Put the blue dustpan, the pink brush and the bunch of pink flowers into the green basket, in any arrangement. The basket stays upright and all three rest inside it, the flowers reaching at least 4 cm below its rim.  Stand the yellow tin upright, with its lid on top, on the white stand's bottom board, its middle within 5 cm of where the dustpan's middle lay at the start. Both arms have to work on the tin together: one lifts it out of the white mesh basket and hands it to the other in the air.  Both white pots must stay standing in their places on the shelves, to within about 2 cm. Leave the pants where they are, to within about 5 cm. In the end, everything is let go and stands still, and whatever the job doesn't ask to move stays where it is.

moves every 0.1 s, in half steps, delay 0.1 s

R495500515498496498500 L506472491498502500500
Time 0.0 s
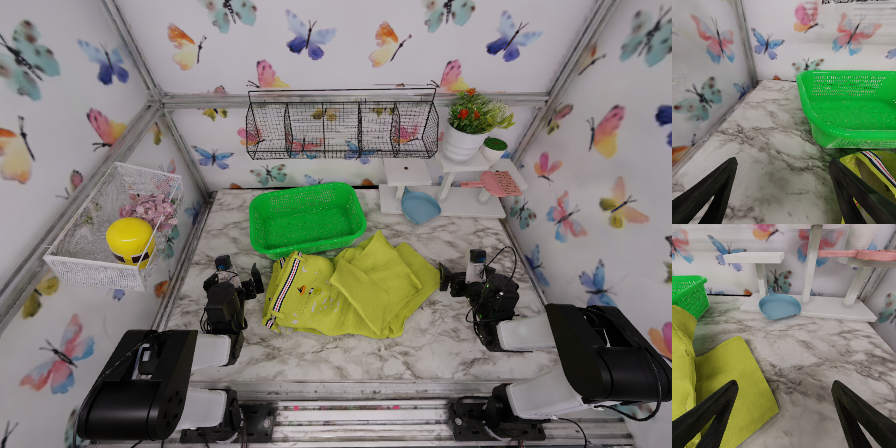C551 R593678359493532594600499508095 L434673353479528594598500522096

R487498530497492495500 L510444484496502499500
R487498530497492495500 L509442486
R483500533495490493500 L513440487492502500500
R481508529492488492500 L512458482480502500500
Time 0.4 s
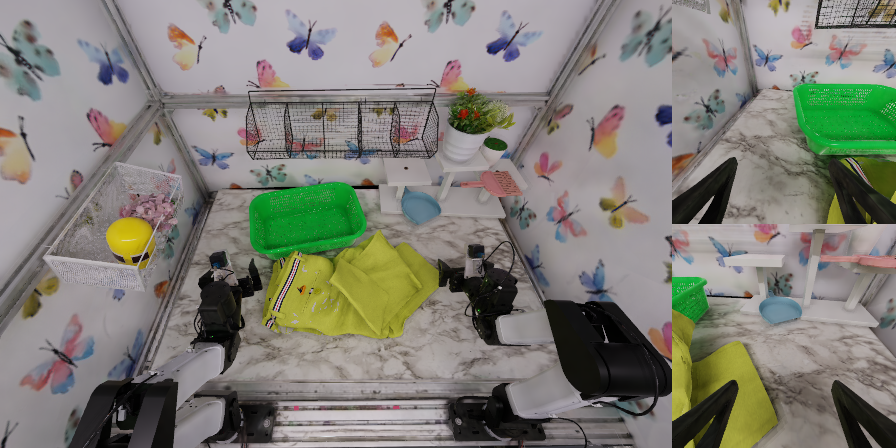C551 R593676363492532594600497509095 L435662351481524595598499520096

R478510534492486492500 L516446475478504499500
R477508540490484492500 L514430472482502498500
R474508543490484492500 L513438468480502498500
R472508545490482490500 L512448466476500499500
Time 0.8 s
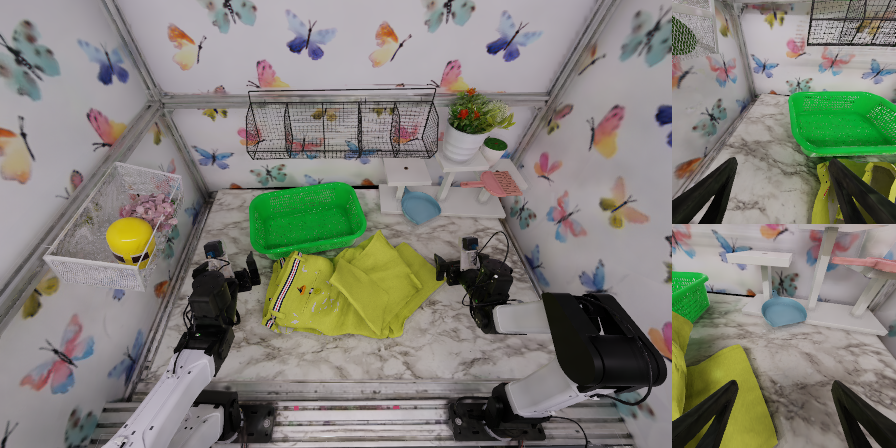C551 R591676369489534593599493514095 L438648348483527595598499517096

R470512545488482489500 L506446464476496499500
R470516543488482489500 L501436466478494499500
R470516543488482489500 L497430467480492498500
R472516543488482491493 L489428465482486498500
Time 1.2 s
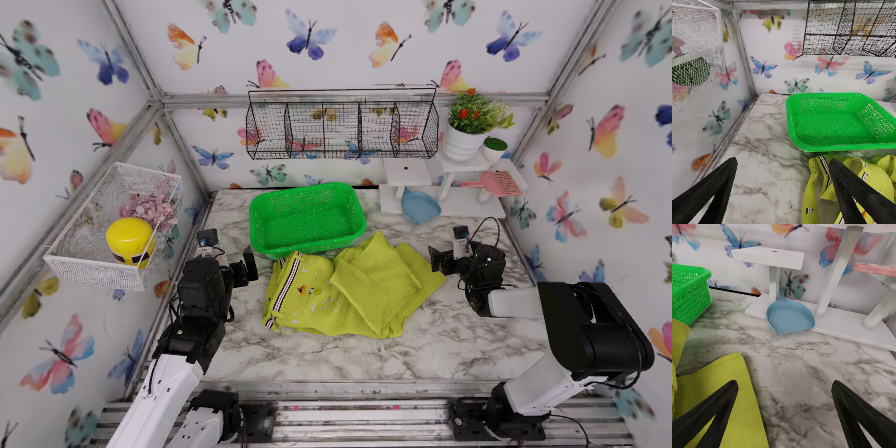C551 R587676377484537591597489521095 L440636344483534592598500518096

R472514543488480491493 L483428464484482499500
R470514543488480489500 L479430465484480499500
R468516542488480489490 L471430465484474497500
R469520540486480489490 L465430466484470497500
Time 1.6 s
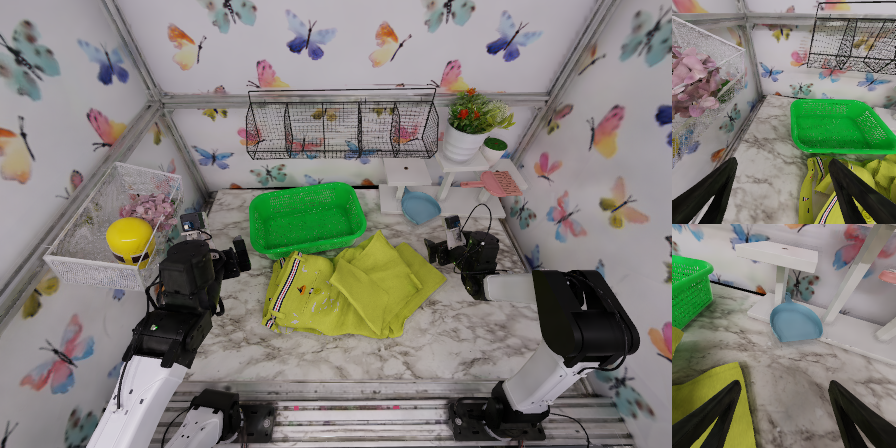C551 R584676385480541589595485528085 L438621341477537590597499526096

R471522541486480491495 L462430467484468497500
R471522539486482491489 L458432466484466499500
R469524540486482491489 L455432463484464499500
R469524538486480491494 L455436462486464499500
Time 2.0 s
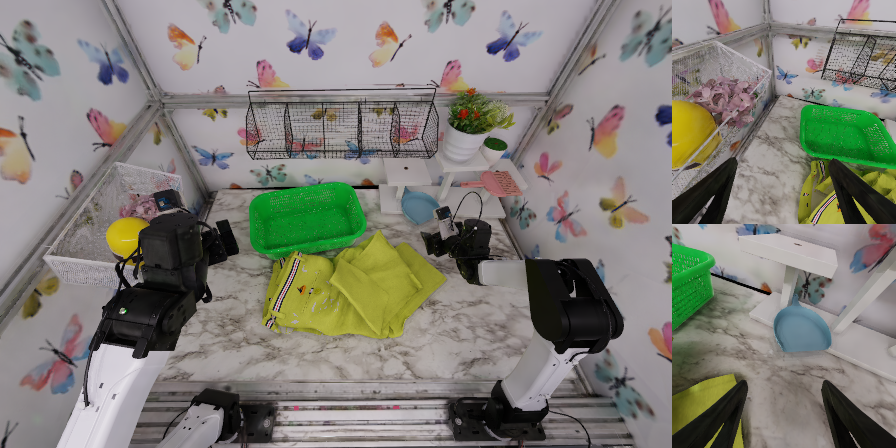C551 R581677393476545586592482535070 L433608339465543583592499539096

R467526546486478489486 L441446460484458499500
R467528548486478489486 L431458458484454500500
R470526534488482491493 L442478465485462501500
R472526525488482491489 L439496468485464503493
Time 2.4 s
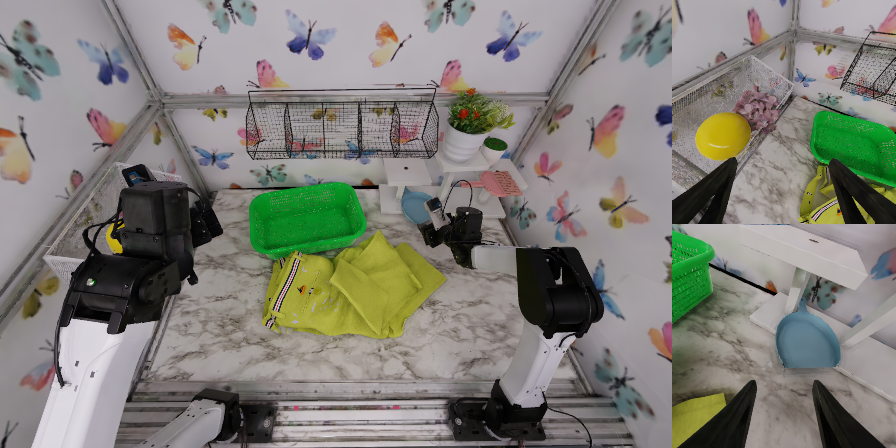C551 R578678401472549583588478542056 L426599336451547573583501555096

R476524517487484493489 L441502469487468503493
R479522522489486494494 L442496475489468504500
R480520518491486496500 L451492479493472505500
R479520514491488496490 L459492481495478505500
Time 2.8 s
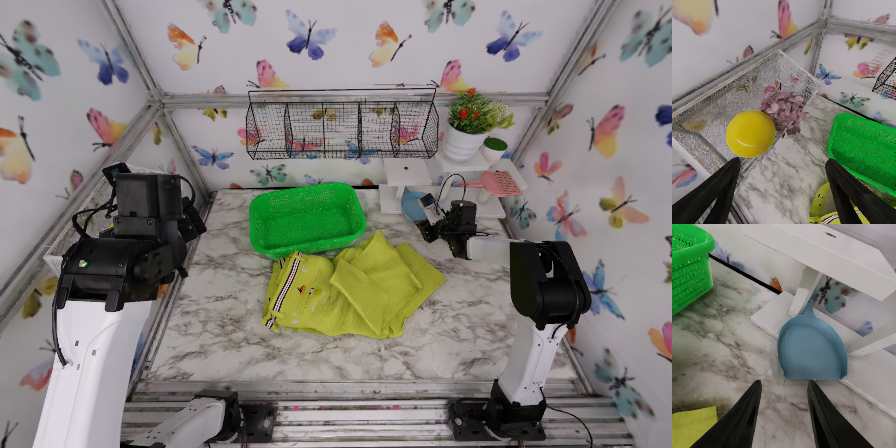C551 R576679405470552580585476547046 L419600334441551563575506566089

R479520512491488496490 L465494480495480503500
R481518512490488498495 L467490481497482503500
R481516510492490498500 L470488485497484503500
R484516509492490498500 L470490485497484503500
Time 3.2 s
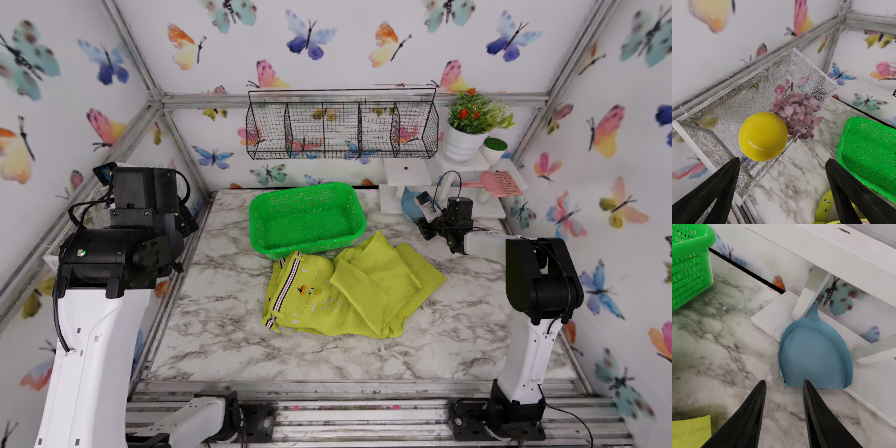C551 R575680408469554578583475550037 L415600334437552557570508571089

R484516509492490498500 L470490485497484503500
R484514509492490498500 L477490485499486504500
R485514505494492499500 L483490486500488502500
R486514499494492501500 L487490487502492502500
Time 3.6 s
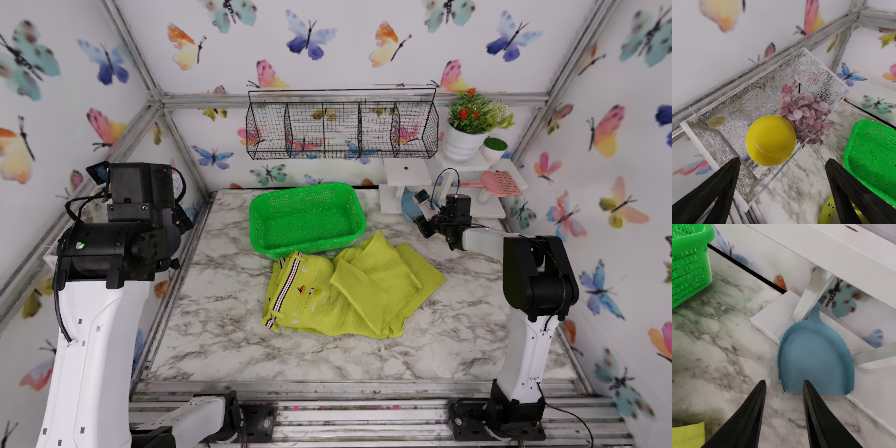C551 R574681409469555577582475551037 L413600333434553553567509574089

R486514497494494501500 L488490487502492502500
R488514497496494501500 L488490487502494502500
R488512499496494501500 L490490488502494502500
R490510500496496501500 L492490490
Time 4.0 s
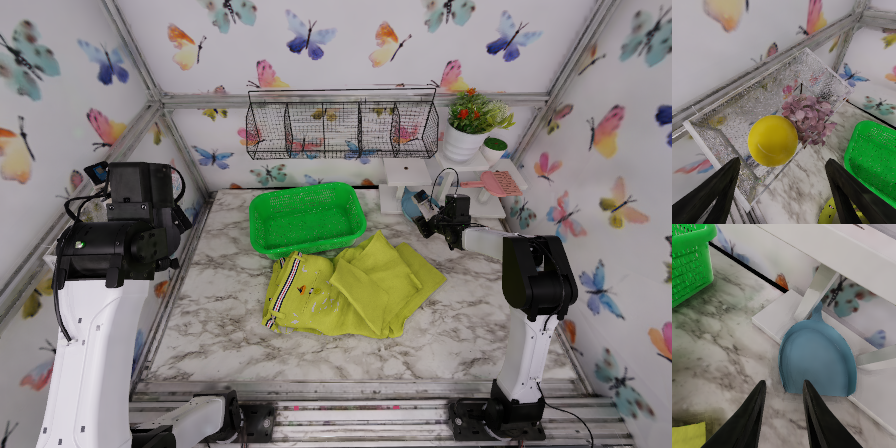C551 R574682409468556576581475553037 L412600333433553552566510575089

R492504498 L495492493
R496500499 L497494495
hold
hold
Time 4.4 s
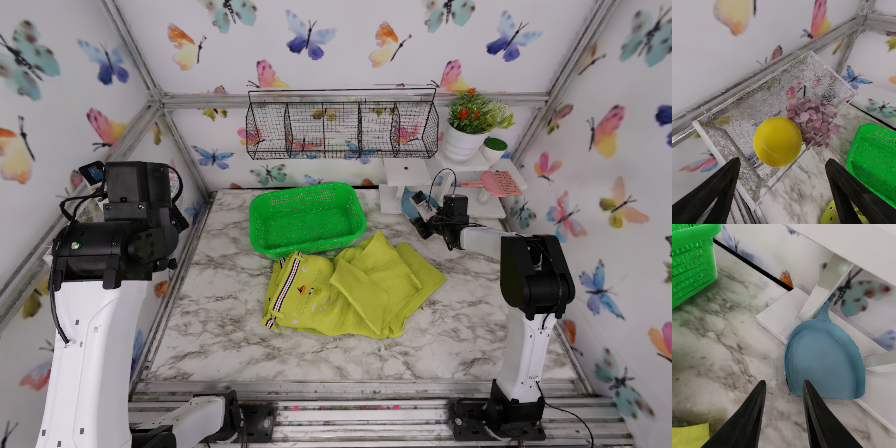C551 R573683409466557575581477554037 L411599332432552551565510576089

hold
hold
R494510517 L486510509491506496500
R486522534 L472518516483512492500
R480532543500500500493 L461530528474520488500
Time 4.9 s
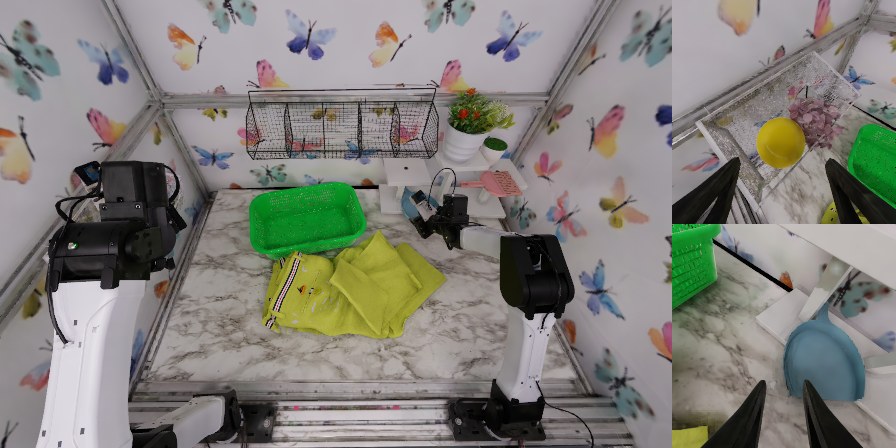C551 R572683412466557575580476554037 L408599331431553549563510577089

R479542538498500500493 L464542541469528485500
R485538530498500500492 L479548540472530486500
R490532526500502500495 L490548535478528487500
R496524520500504500494 L501544525486524489500
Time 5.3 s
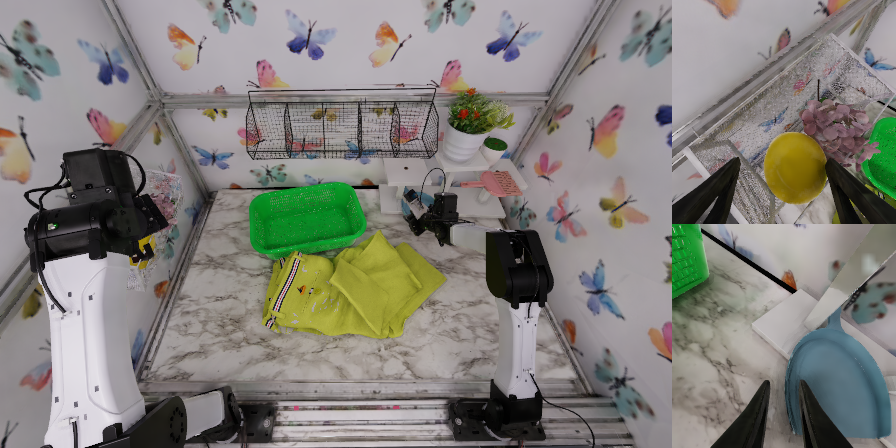C551 R568689417465557574579476556026 L400604334437564545568516572089

R499520514 L500544520490518490500
R500512510 L504538521493514492500
R503504507 L504532517493512494500
R505500507502504500477 L506530511491510496460
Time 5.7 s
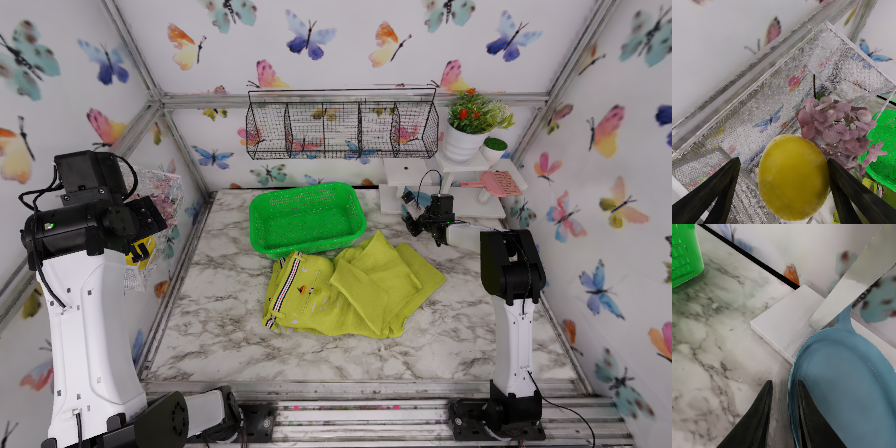C551 R567692418464558573579477557023 L399606336441565548571514569089

R505498507502504500477 L507530508491510496460
R505498505502506500493 L503530503488506497460
L503530503488506497460
L503530503489504495460
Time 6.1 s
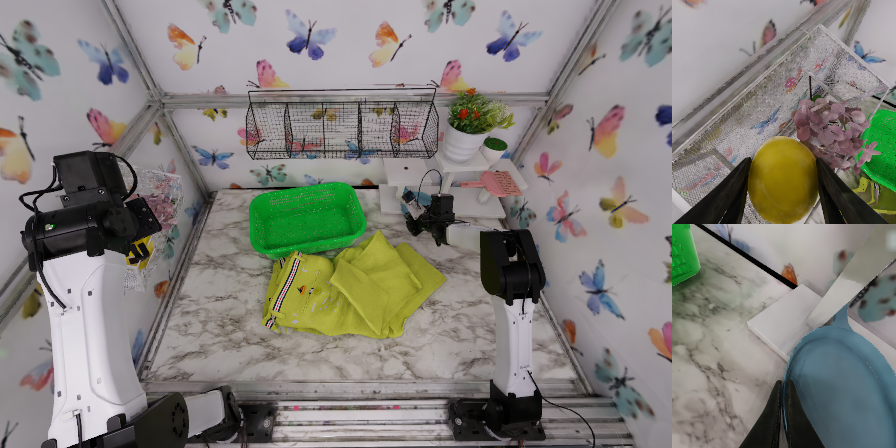C551 R568692419465558574580477556004 L400606337442565550572513568066

L504530501489504495460
R515492497 L506514501490502498490
R533486491 L508498500494502501490
R544480467 L513480499495502503490
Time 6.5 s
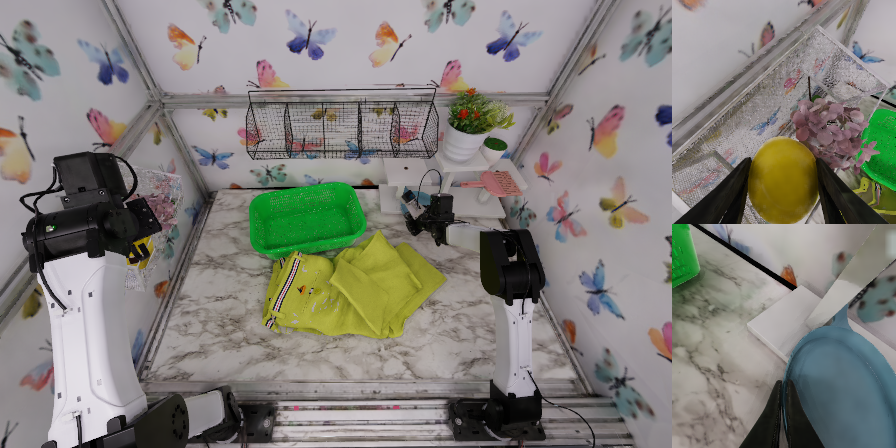C551 R568692419465557574580477555004 L400606337442564550573514567066

R549470443 L515464499498502508490
R551460419 L515450495502500511490
R542452411 L516436493510500512490
R527448422 L514426493515498514490
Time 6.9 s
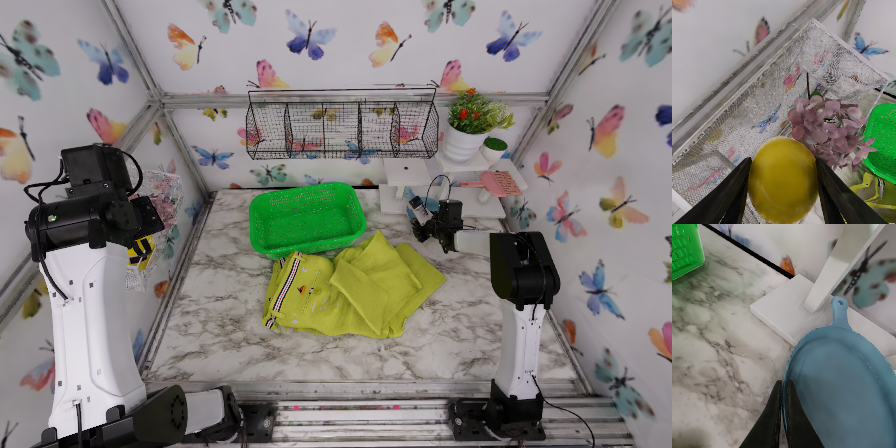C551 R574691408467560573581479554004 L401605338441567546573519565065

R512436429508496500497 L520414494521500515490
R502426433510496500497 L524404495527502518460
R500422434510496500497 L525402497529504517460
R493414437510496500497 L524408501527504516460
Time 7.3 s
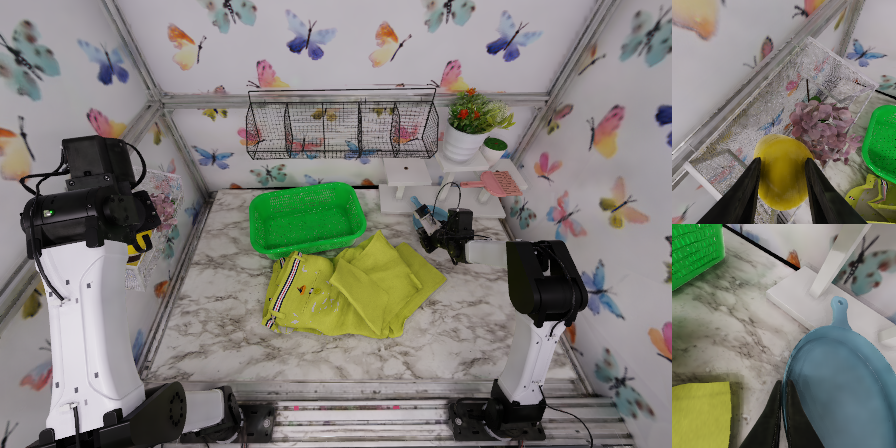C551 R575686396467560573581479554004 L404598338439561550574522564022

R489420440508496500497 L519414496526502514478
R500500500500500500497 L500500500500500500487
R500500500500500500497 L500500500500500500500
R505514503
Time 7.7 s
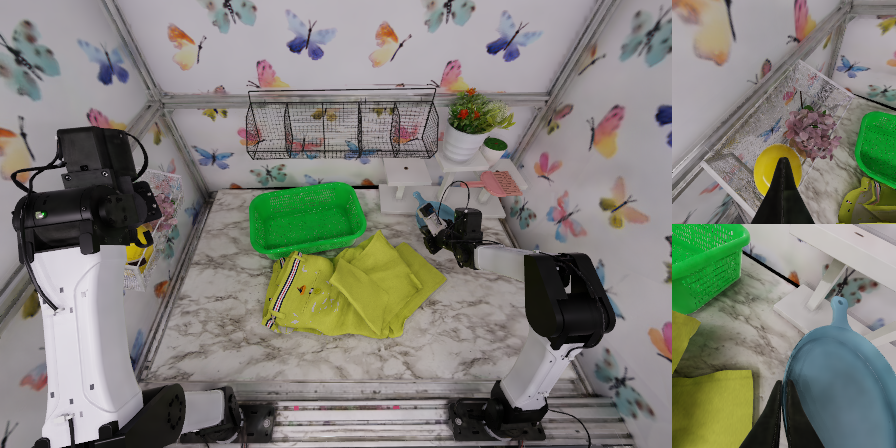C551 R574681393466557574581477555004 L405597337438560550574524563000

R504494491 L507476504510502500500
R508486493 L508468502514502501500
R508486493 L508468502516502501500
R508486493 L507466504516500501500
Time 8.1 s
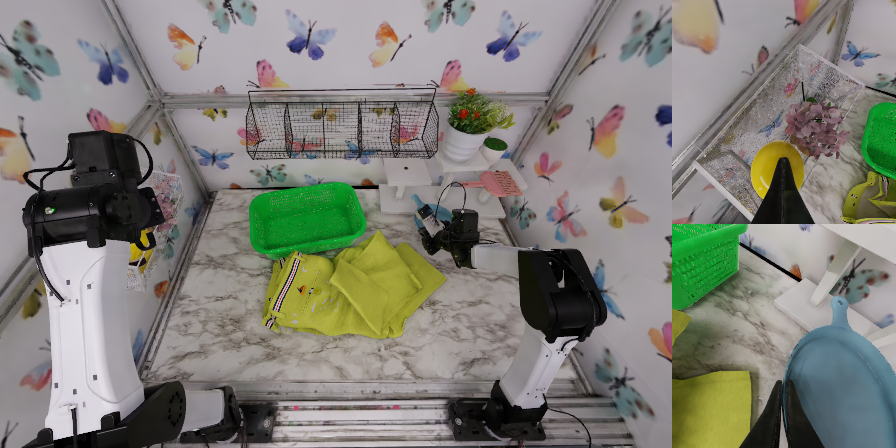C551 R574682393466558574581478555004 L405598338438561549574526562000

R508486493 L507468504516500501500
R501468469 L504468499518496502524
R493448449 L503472497518490504524
R492446453 L501476494516488503517
R481440457500500502497 L499482494516486503525
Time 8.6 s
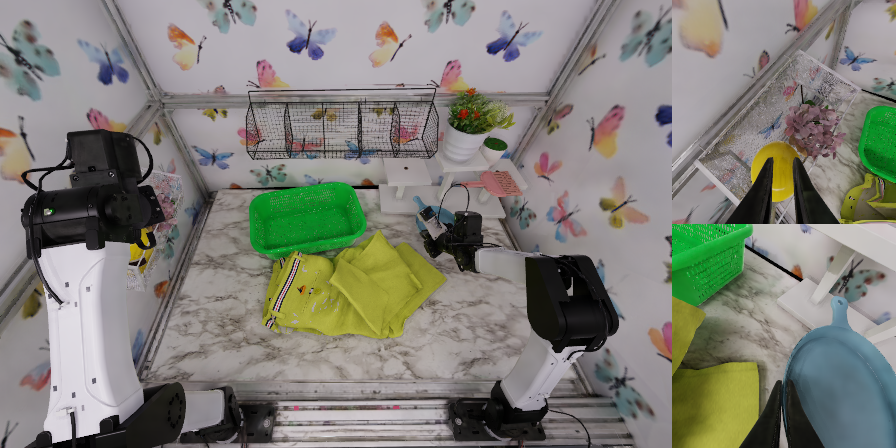C551 R574676387466557575581477554004 L406596338437559551573524564023

R469452454493498503497 L495486493513484505524
R461458442487496505497 L496488491513482505513
R473474455487498503497 L495492493509484504500
R464474470484496507497 L493494492509484504525
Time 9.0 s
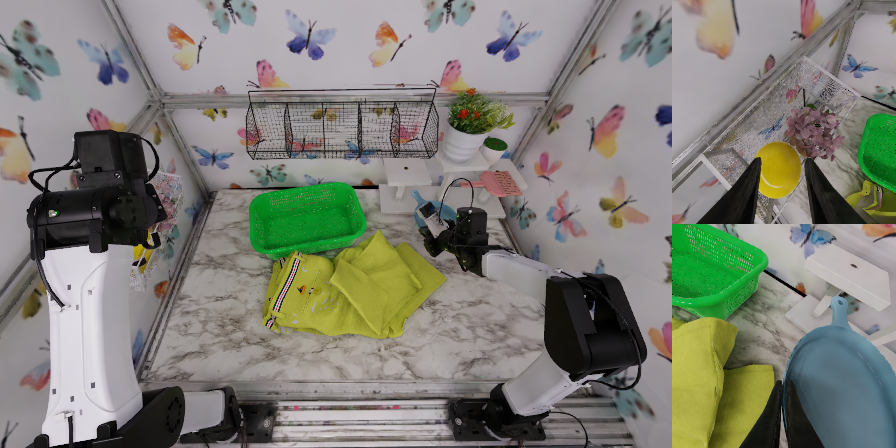C551 R568665381462556574579478557004 L406595337434556549570522568047

R451476481480492508497 L494496490509482504524
R434462485477488511497 L496500489509480504513
R446458494483490511497 L496498491509482504500
R444460494483490513497 L494498489509482504517
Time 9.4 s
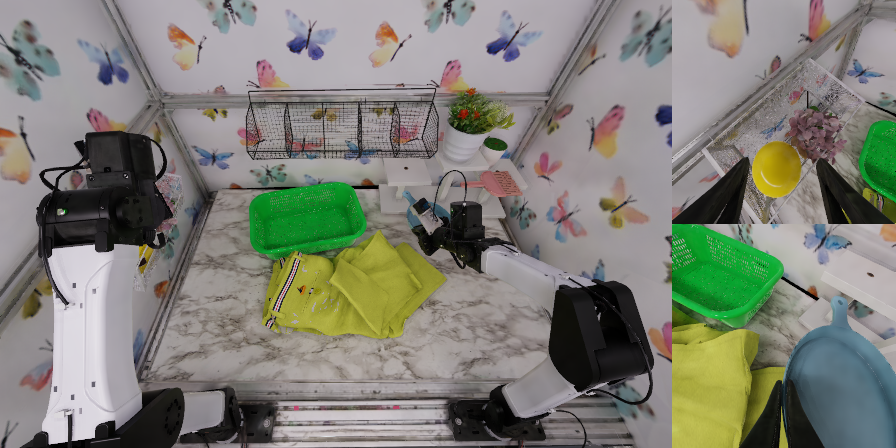C551 R560660380457559568578485561004 L407595337430554547565521573071

R439468489477488513497 L493498486509480504516
R424460490474484515497 L493502486509480504508
R436474492479486514497 L492500488507482504500
R434488492475486513497 L492504488506482501500
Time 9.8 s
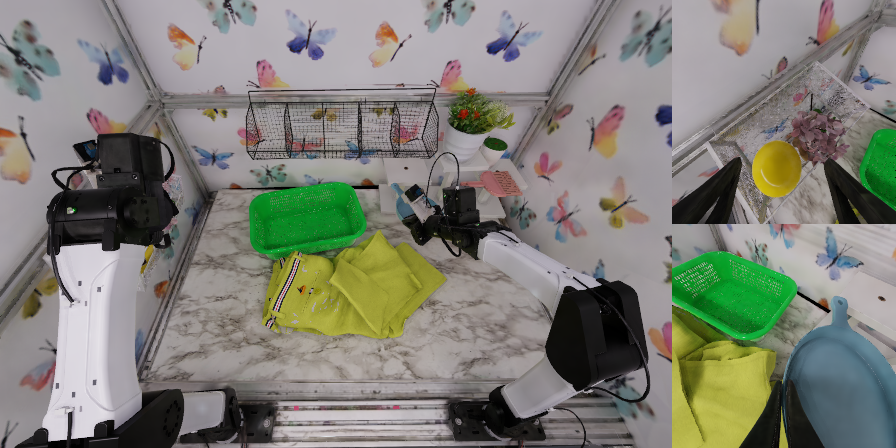C551 R550650380449559563574493566004 L406595336427552544560519578087

R430498491470486514497 L492506488506480501500
R416490498470484516497 L492512488504480501500
R432490493477486513497 L492512490502484500500
R431494497479486514497 L492518492498484500500
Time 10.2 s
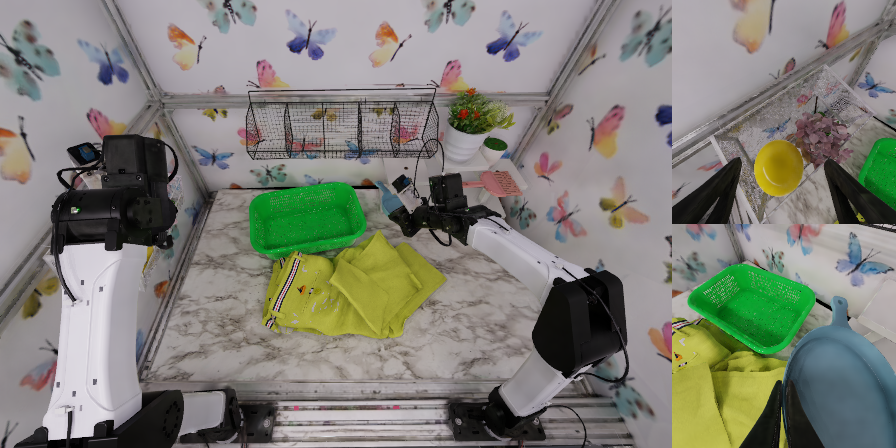C551 R540647381442561554570504571004 L406595335424550541555515582087

R426500500476486515497 L491522494498482500500
R412500511476484517497 L489524495496480499500
R427504505479484514497 L491520496496484499500
R426508502479484514497 L491520494496486499500
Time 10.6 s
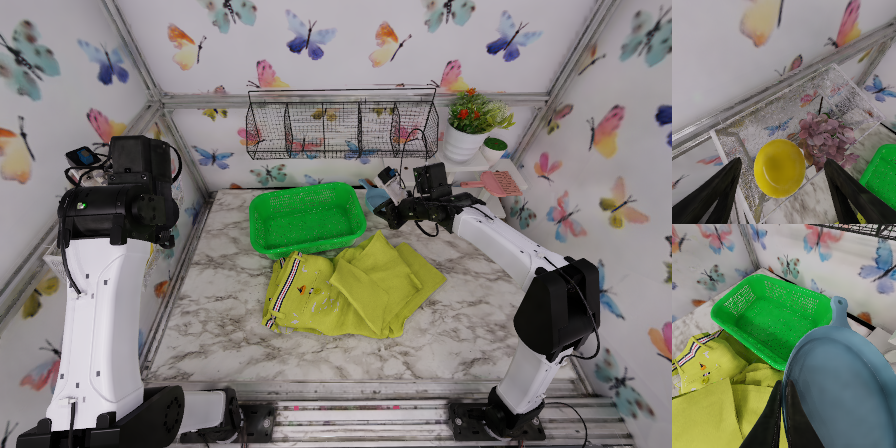C551 R528645383435561546565514575004 L405597335422552536550514586087

R425512508479486514497 L490518492498486498500
R410512517480484516497 L488518491498484498500
R428516509483486513497 L491518494496486499500
R427518505481486512497 L489520495496486499500
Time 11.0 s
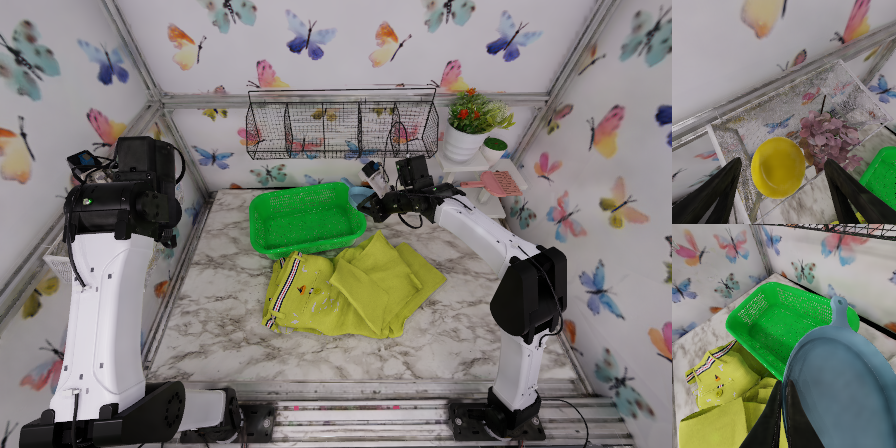C551 R517645386428559538559522578004 L405599335422553534547512588087

R426516508481486514497 L487518493496486499500
R412510520482484517497 L488516491496486499500
R428516509483486513497 L488516491496488501500
R432538503477486509497 L488516491496488499500
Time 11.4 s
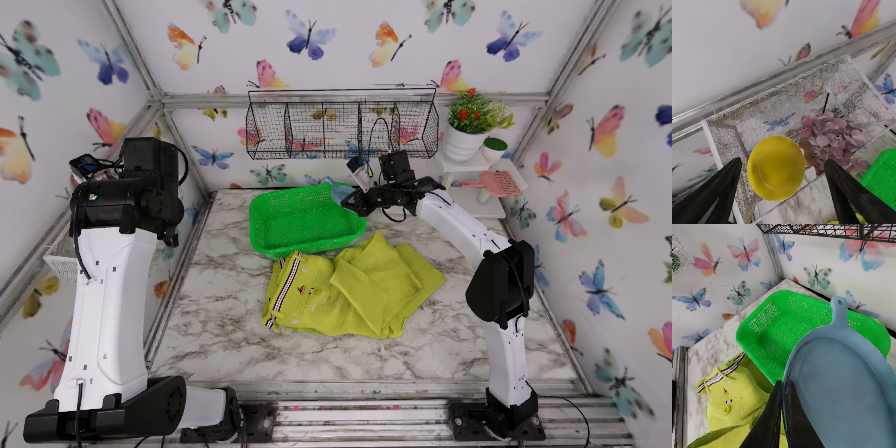C551 R506644390423555532553529580004 L404601335422555531544511589087

R436552504476486509497 L486516491496488499500
R434554510477486511497 L486518491494488499500
R448580505474488507497 L487522493494490499500
R464594496473490502497 L489524494494490499500
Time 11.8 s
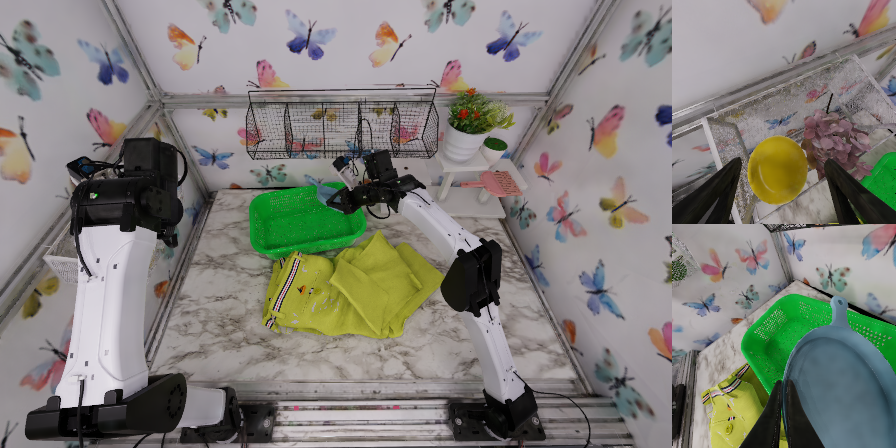C551 R497650393419553524548537580004 L403602335422555529541510590087

R477584495477492501497 L489522494494492499500
R484574497481492502497 L491520496494492499500
R486560497487492503497 L491518496494492499500
R488552497489494502497 L491518496494492499500
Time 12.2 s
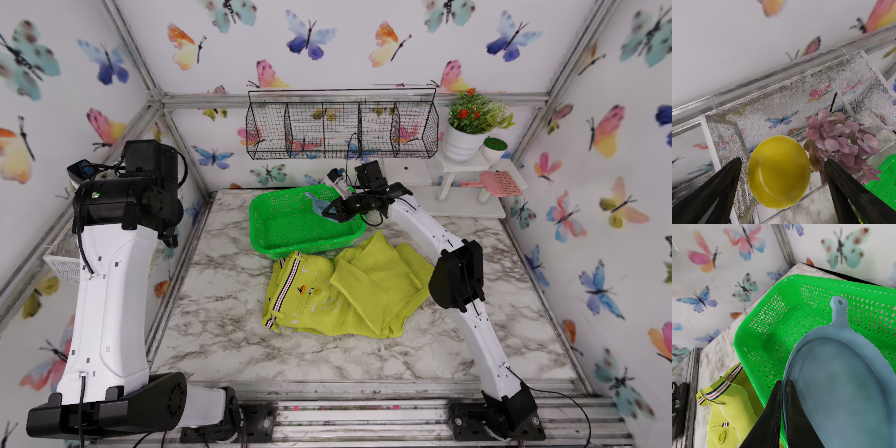C551 R494661393419555518547544577004 L403603335422556528540510591087

R490548500491494502497 L491518496494494499500
R490546500491494502497 L493518494494494499500
R490544500493494503497 L493516494494494499500
R490538500493494503497 L495514495494496499500
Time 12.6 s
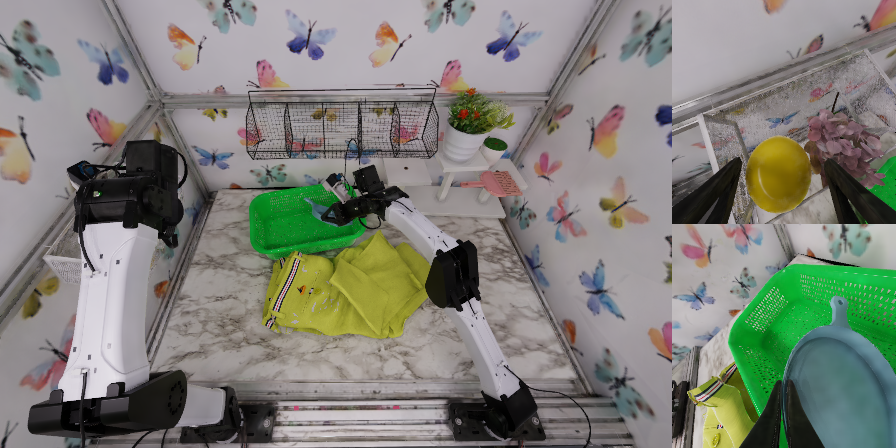C551 R494666393419556516547546576004 L402604335422556527539510592087

R490532500495496503497 L495514495494496499500
R490534500497496503497 L495514495494496499500
R490538498495496503497 L497514495494496499500
R491538494493496503497 L498510498
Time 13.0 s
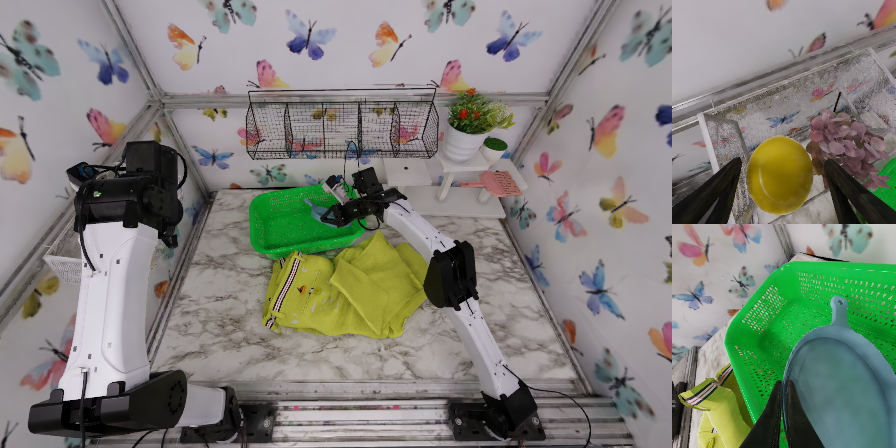C551 R493668394419556516546546576004 L402605334422557525537511592087

R491530494495496503497 L498506498
R493530492494496501497
R493526492494494501497
R493520492496494501497
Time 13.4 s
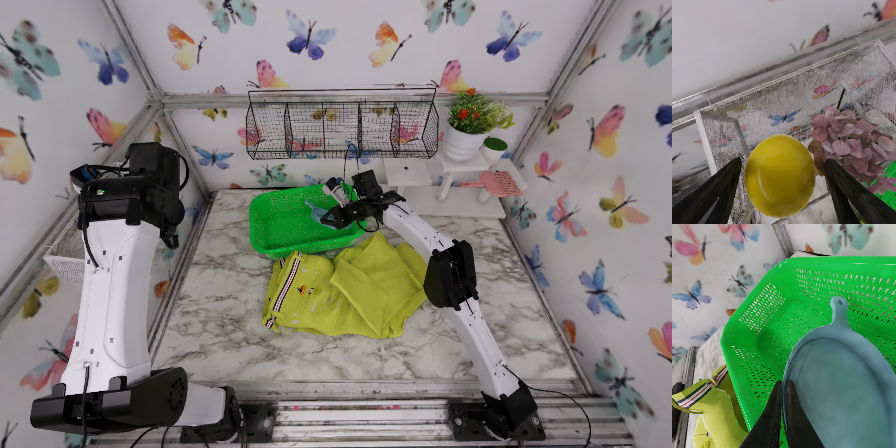C551 R493670394418556516547546576004 L402606334422558523537513592087

R493520492496494501497
R495520493496496501497
R495518493
R497512495
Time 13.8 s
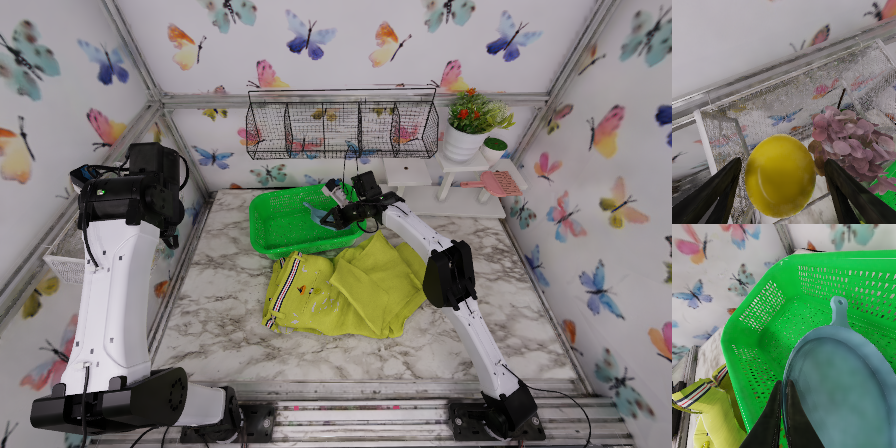C551 R493671394418555514545548575004 L402606334422558523537513592087

R497508497
R498508498
R500508498
R500506500
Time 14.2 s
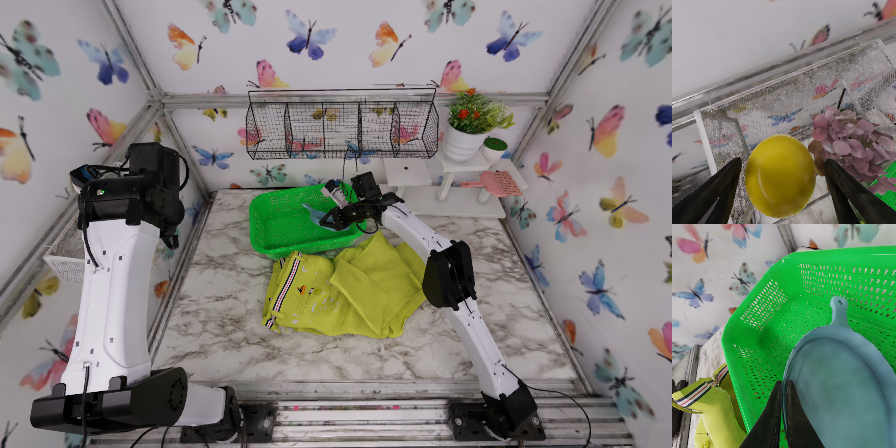C551 R492672393418555513544548575004 L402606334422558523537513592087

hold
R500494502
R500494502
R500494502
R500494502
R500496502
R500496502
R500496502
R500496502
R497500505 L498504500498500500500
R494504507500498500497 L496510499497500497500
